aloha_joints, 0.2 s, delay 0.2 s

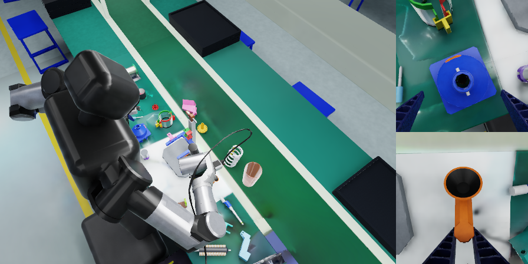R joints -38 -53 57 -119 -41 80 -21, 294 -184 71, 21 1 -98, -1 -100 -2, 22. L joints 49 40 -5 -142 24 47 89, 157 269 92, 48 -16 -86, -33 -94 0, 103. Camera 26 -536 1228, 29 45 -84, 83 -55 0
[0.852, 0.704, -0.086, -2.483, 0.426, 0.827, 1.560, 1.00, -0.660, -0.927, 1.000, -2.069, -0.718, 1.398, -0.364, 0.21]

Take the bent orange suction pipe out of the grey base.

[0.852, 0.704, -0.086, -2.483, 0.426, 0.827, 1.560, 1.00, -0.648, -0.902, 1.024, -2.020, -0.688, 1.368, -0.376, 0.08]
